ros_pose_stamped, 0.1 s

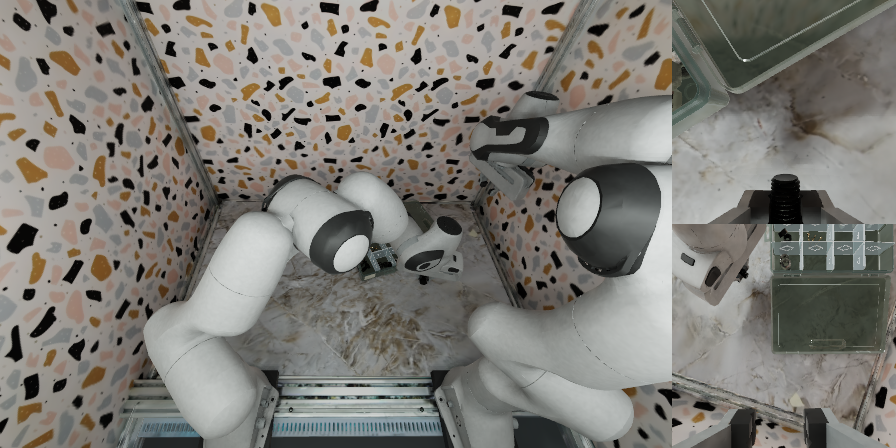R 502 -404 322, 0 1 -100, 94 33 1, 27. L 345 -244 52, 2 -2 -100, -23 -97 1, 15. Camera -131 68 894, 65 -1 -76, 0 -100 1
right_pose: {position: {x: 0.5021, y: -0.4040, z: 0.3225}, orientation: {x: -0.578, y: -0.816, z: -0.003, w: 0.000}}
right_gripper: {position: 0.0273}
left_pose: {position: {x: 0.3447, y: -0.2442, z: 0.0524}, orientation: {x: 0.993, y: -0.116, z: 0.008, w: 0.007}}
left_gripper: {position: 0.0150}

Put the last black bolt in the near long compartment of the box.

right_pose: {position: {x: 0.5021, y: -0.4039, z: 0.3225}, orientation: {x: -0.578, y: -0.816, z: -0.003, w: 0.000}}
right_gripper: {position: 0.0277}
left_pose: {position: {x: 0.3770, y: -0.1499, z: 0.0966}, orientation: {x: 0.942, y: -0.335, z: -0.002, w: 0.001}}
left_gripper: {position: 0.0000}
